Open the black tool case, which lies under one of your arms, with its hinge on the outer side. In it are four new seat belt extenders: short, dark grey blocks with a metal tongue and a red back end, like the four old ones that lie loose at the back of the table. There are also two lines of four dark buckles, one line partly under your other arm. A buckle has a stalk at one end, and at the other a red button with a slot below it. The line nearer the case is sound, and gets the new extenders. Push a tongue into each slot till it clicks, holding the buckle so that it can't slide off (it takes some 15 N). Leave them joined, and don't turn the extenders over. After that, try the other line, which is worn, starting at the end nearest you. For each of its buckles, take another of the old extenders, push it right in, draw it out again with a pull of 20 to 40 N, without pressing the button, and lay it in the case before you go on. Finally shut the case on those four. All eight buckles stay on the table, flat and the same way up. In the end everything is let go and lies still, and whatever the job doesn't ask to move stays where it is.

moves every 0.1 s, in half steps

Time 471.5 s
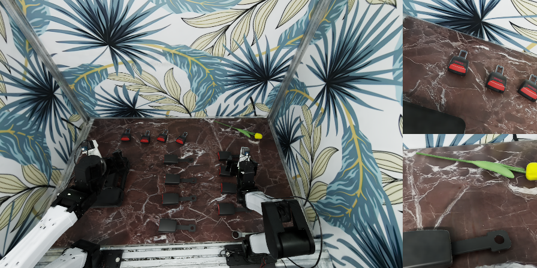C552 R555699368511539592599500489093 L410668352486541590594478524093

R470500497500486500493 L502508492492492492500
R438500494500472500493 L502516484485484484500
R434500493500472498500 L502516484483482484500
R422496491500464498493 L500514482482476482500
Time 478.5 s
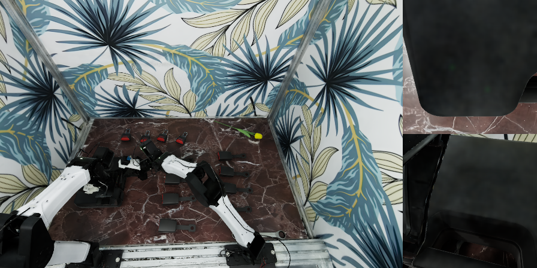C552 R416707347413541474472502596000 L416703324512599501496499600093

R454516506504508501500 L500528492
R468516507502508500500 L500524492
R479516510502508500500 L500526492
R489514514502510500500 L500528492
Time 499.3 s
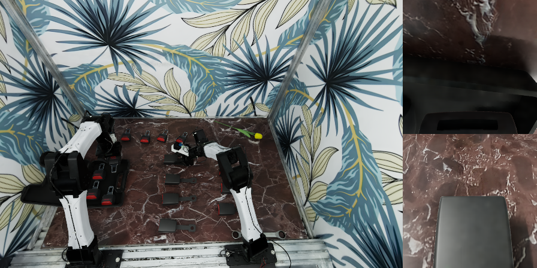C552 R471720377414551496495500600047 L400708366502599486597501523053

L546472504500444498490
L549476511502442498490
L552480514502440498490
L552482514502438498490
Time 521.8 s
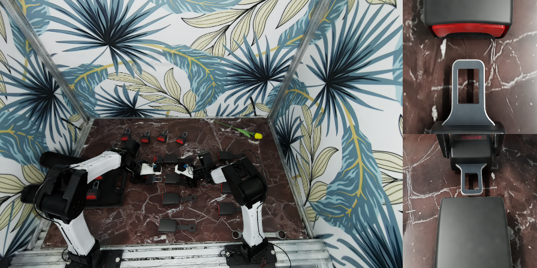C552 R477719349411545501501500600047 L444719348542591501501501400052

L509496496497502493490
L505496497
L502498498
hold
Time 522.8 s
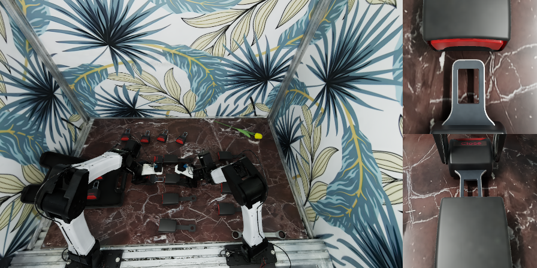C552 R477719349411545501501500600047 L446720348545589501501501400052

L527508498
L529506498498498500490
L529502500498498498490
L528498504499498496490
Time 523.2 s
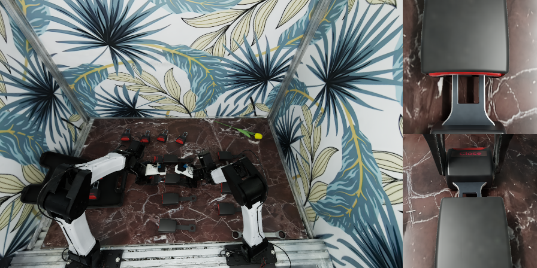C552 R477719349411545501501500600047 L451720348547588501501501400052

R496498499500498502490 L530494505500500492490
R492494498501496504490 L532490505503504488490
R487492493502494509490 L540484505502506480490
R480492489502492511490 L555476502504510472490
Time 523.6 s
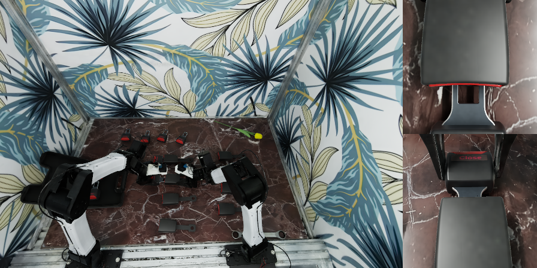C552 R476719349411545500500500600047 L452720348548588501502500400052

R474490486503492513490 L567470503504512464490
R471488483503492513490 L580462501505514458490
R472492469502492511490 L583462494506514456490
R473498457498492510490 L586460484504512456490
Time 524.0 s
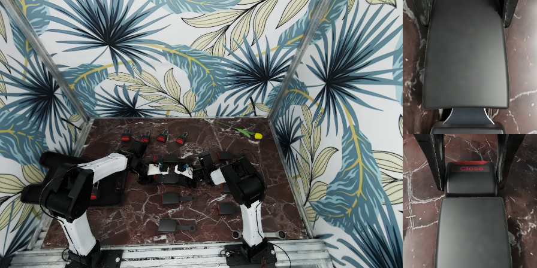C552 R475719349409542501501500600047 L455720348553585501501500400052

R474498470500484508490 L570464491504518464490
R475498484501474506490 L562464499507526469490
R477496476499484506490 L562464496505516468490
R476496468499498506490 L561462491503504468490
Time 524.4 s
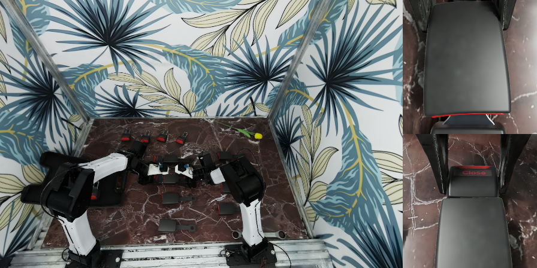C552 R475719349408540499499500600047 L455720348554584500500500400052

R478498470501490504490 L563464492505514468490
R479500477500476500490 L562464496507528469490
R476500478500482500490 L558468497506522475490
R476498478500492500490 L556470496503510476490
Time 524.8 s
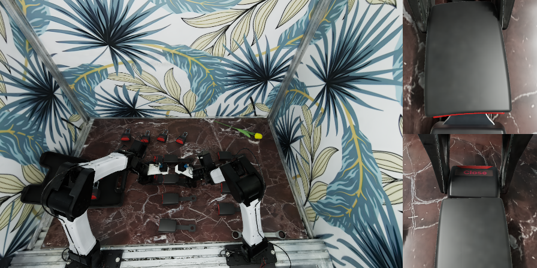C552 R475719349409541498497500600047 L455720348554584499499500400052

R491502484499500496490 L526484496501500494490
R504508491498504489490 L495500497499496512490
R513510499497506485490 L484506498500494520490
R523510507496510483490 L476512499498490526490
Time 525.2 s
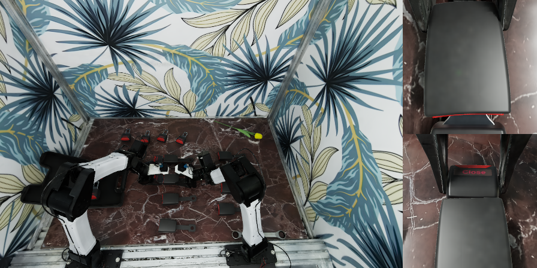C552 R475719349409542499499500600047 L455720348553585499499500400052

R521510505495508485490 L477510501499490524490
R520510504497508487490 L475510501500492520490
R504502493498502491490 L504500501502498509490
R493496486499498496490 L534490502505502497490
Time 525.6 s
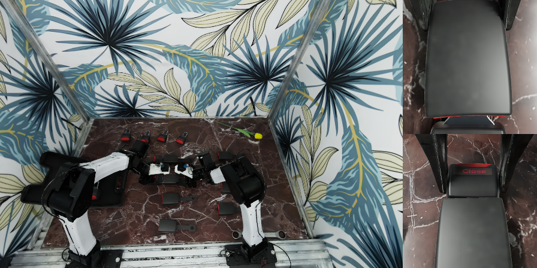C552 R475719349410543499499500600047 L455720348551586500501499400052

R496496489 L532490503505502497490
R497498493 L529492500
R505500497499502494490 L516498502503500503490
R510500502499504494490 L502502500502498509490
R510500502499504494490 L502502500502498509490
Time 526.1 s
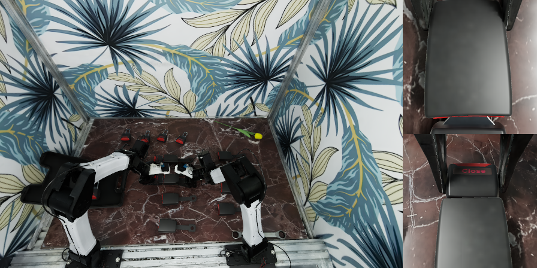C552 R476719349410543499499500600047 L455720348550587500501499400052

R510500502499504494490 L504502501503498507490
R508500502499504494490 L504502501503500507490
R508500502499504494490 L504502501503500507490
R508500502499504494490 L504502501503500507490
R508500502499504494490 L504502501503500507490
R508500500499504494490 L502502500503500507490
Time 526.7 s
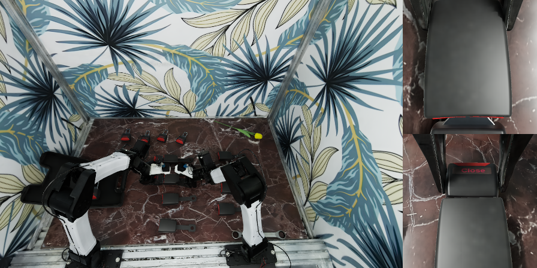C552 R476719349410544499499500600047 L456720348549587500501499400052

R506500501
R504500501
hold
hold
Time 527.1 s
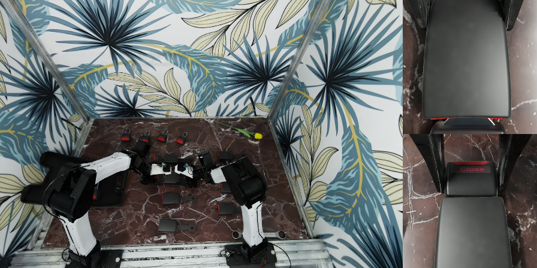C552 R476719349411545500500500600047 L456720348548588500501500400052

hold
hold
R500500498500500502520 L496500501500498500514
R500500498500500500520 L496500501500498500513
R500500498500500500518 L496500501500498500511
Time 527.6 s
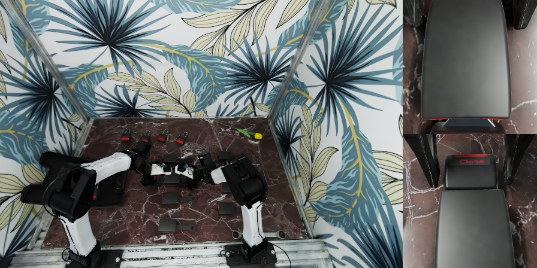C552 R477721349412547501501501600065 L456720348547588501501500400064

R496492501 L498500502
R495488503503496507500
R493488503503496507500
R506460501503496507500 L492464500
R516434500503496505500 L485428501
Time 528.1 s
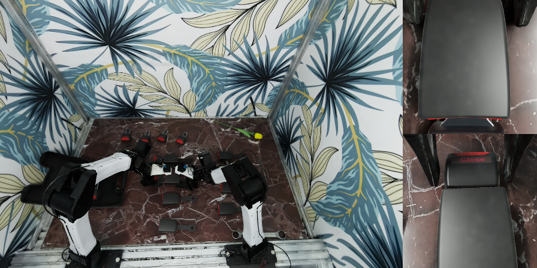C552 R478720349412548500501502600065 L456720347546589500502499400064

R526414483503494505500 L474402498502496498500
R536410469502494502500 L465382502507490495500
R532446438498490498500 L452404493507480495500
R529488408493488494500 L447436482503470497500
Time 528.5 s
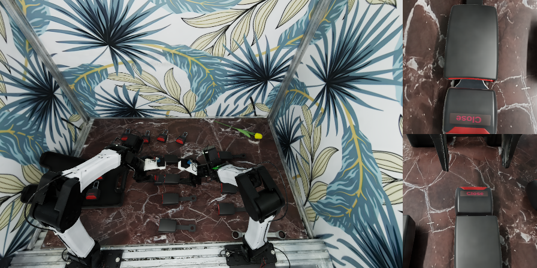C552 R482705346411546502501497600065 L450706348547588506508502400064

R524516403492488492500 L450464478499468496500
R521520404494488492500 L446482476497466497500
R515508407499488494500 L442484483501462496500
R513502417501490494500 L445482488505464497500
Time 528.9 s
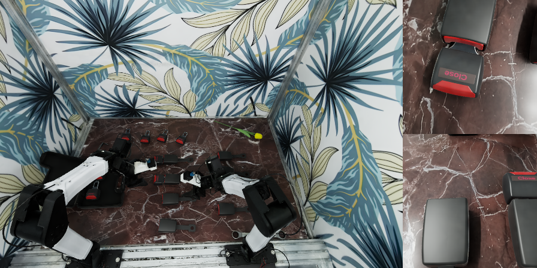C552 R486707330413548496496501600065 L441704342546588511526499403064

R507502448503492497500 L443480491509458498500
R505506479 L440480495509454496500
R503512495 L428484492509448496500
R503512495 L422486491509444496500
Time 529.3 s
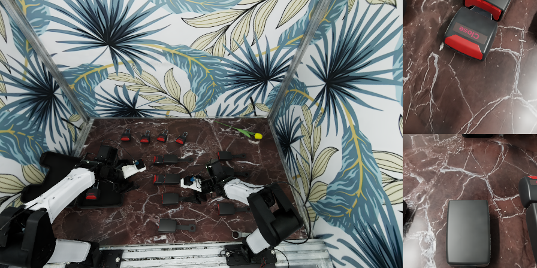C552 R486705326413548495493499600065 L431703338543587523547499412064

R503512495 L422486491511444498500
R503512495 L422486491511444498500
R503512495 L420486490511446498500
R503510497 L418488490509444498500
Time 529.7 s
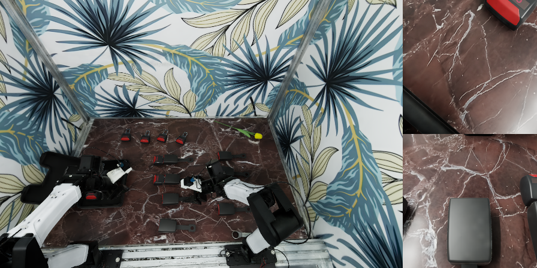C552 R486706326413549494493499600065 L419702334536586536571501429064

R500508498 L419490488509446498500
R500506498 L419490488509446498500
R500506498 L419490486509446498500
R500504498 L419490486509446498500
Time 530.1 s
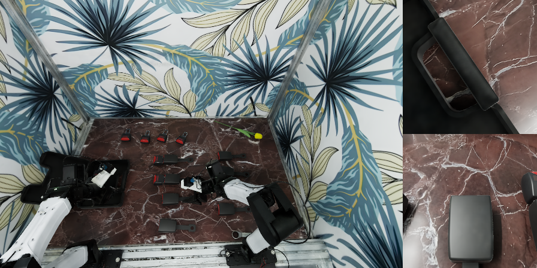C552 R487707326413550494493499600065 L406702330525585547588500453064

L423494487508446500500
L425498485508446500500
L425506485506450499500
L427508488508456500500
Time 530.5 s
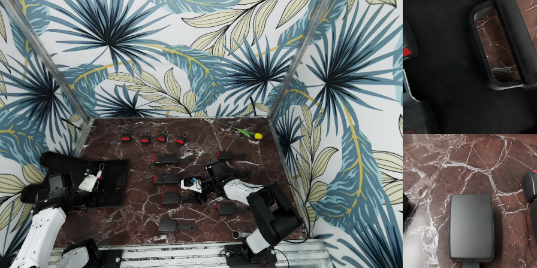C552 R487707326413550494493500600065 L395704325513584552598499478064

L432508491508464502500
L453502500509476504500
L462498504509482504500
L466498507509484504500
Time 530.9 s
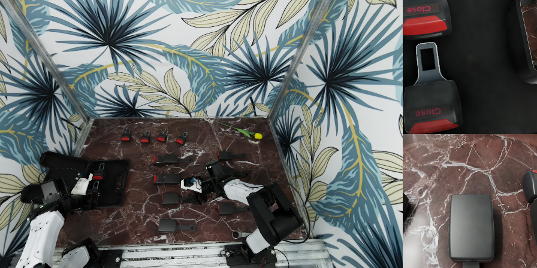C552 R487707326413550494493500600065 L389707323506584554600498492064

L464500504509482504500
L469502503509484506500
L472500504507486506500
L470496506509488506500
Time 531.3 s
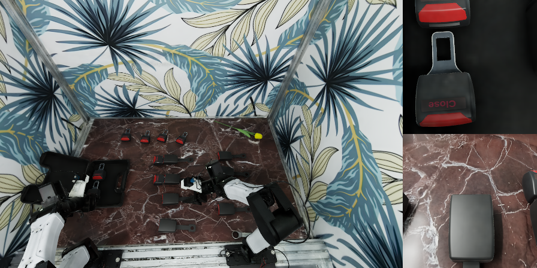C552 R487707326413550494493500600065 L386709322503584554600497499064

L470496508509488506500
L470498506507488506500
L476496507507490506500
L480494508507492506500
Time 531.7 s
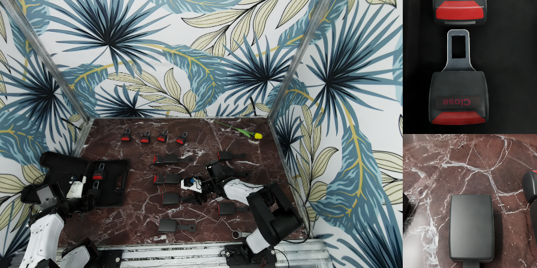C552 R487707326413550494493500600065 L383710321500583555600497504064

L484494509505496505500
L486492507505496505500
L486492507505498505500
L486492507505498505500
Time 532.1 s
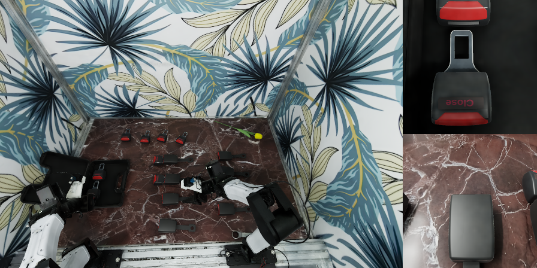C552 R487707326413550494493500600065 L383710321499583556600498505064

L488492508505498505500
L492494506
L495496503
hold
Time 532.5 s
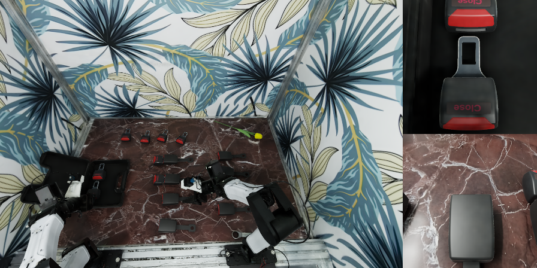C552 R487707326413550494493500600065 L381709322497582557600499506064

hold
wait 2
R485516501 L499506512
R473532502 L496514526502498500500
R464542504 L497526532
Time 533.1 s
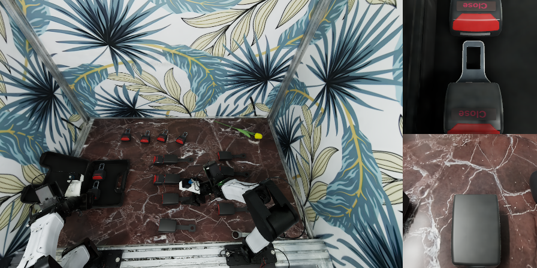C552 R484711324414550491491501600065 L380710324496582557600500507064

R465538509 L499532531
R470524514507506504500 L500528529
R480508518507506504500 L497516522
R482504516507506504500 L500514520
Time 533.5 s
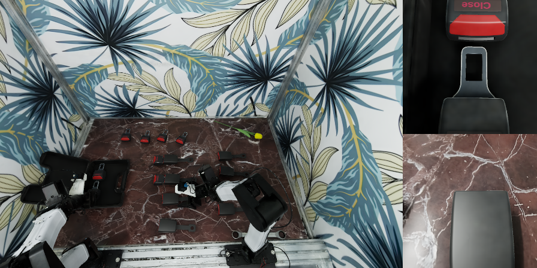C552 R480716324414551491491502600065 L380714327496582557600500507064

R484506515505506503500 L501516515
R483510511503504503500 L506520512
R486512509 L506520510
R486510509 L506518512498502500500
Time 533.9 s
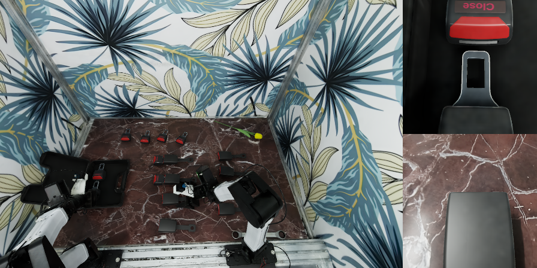C552 R478718324414551491491502600065 L380717328495581558600500508064

R486508507 L506518512
R486508507 L504518509
R490504508 L503514507
R494500509 L502510502
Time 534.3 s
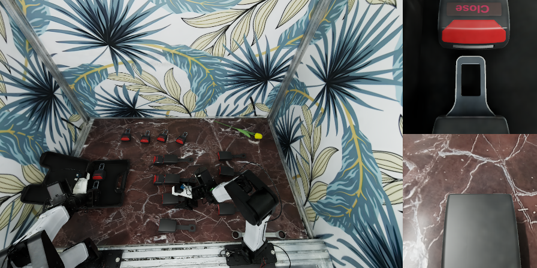C552 R477720324414550492491501600065 L381718330497581558600500506064

R498498510 L502510500
R498498510 L502508500
R498498508 L502508500
R500498508 L502508500
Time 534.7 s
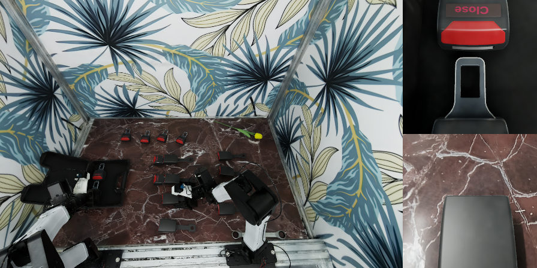C552 R477720324414550492492500600065 L381718330497581558600500506064

R501498506 L500508498
R501500504 L500506498
L500504498
L499504496
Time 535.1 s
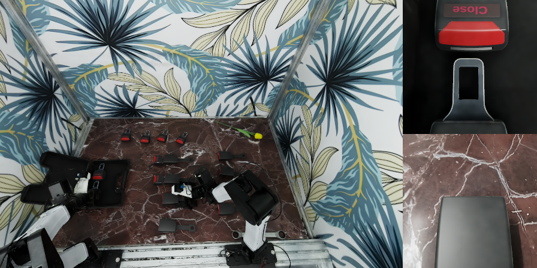C552 R476720325414550494492500600065 L381719330497581558600500506064

L499504496
L499504496
L501504496
L501504496
L500502498
L500502498
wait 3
R500500500500500500460 L500502498498500498460
R500500500500500500460 L500502498498500498460
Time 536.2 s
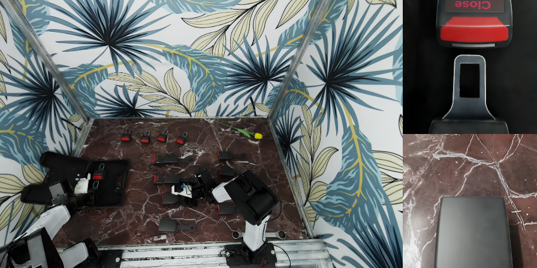C552 R476720325414550494492500600047 L381719330496582557600501507053

R500500500500500500460 L502498500500500498460
R500500500500500500460 L502498500500500498460
R500500500500500500460 L502498500500500498460
hold
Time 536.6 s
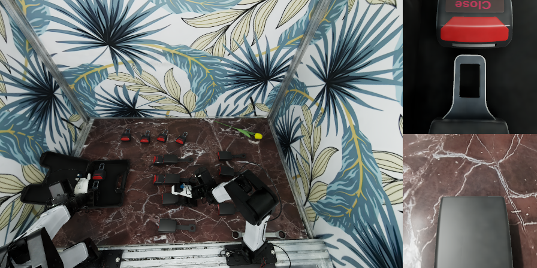C552 R476720325414550494492500600047 L381719330496582557600501507053

L502476500
L502452500
L510424500500510498490
L513398507506520501490
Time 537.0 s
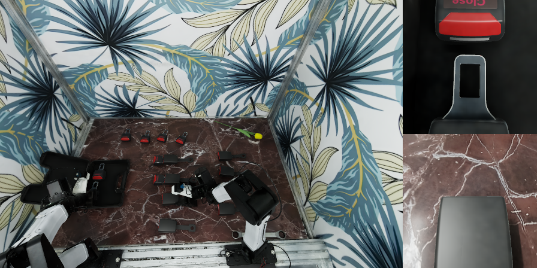C552 R476720325414550494492500600047 L381715328497584554600499506053

L514402509508522502490
L536432504506536499490
L554460496504546499490
L571476495504556499490
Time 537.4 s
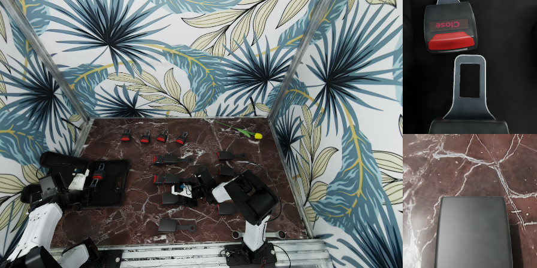C552 R476720325414550494492500600047 L385707327505585553600499493053

L578472501508560500490
L585468507512564501490
L584466509514564501490
L584466509516564500490
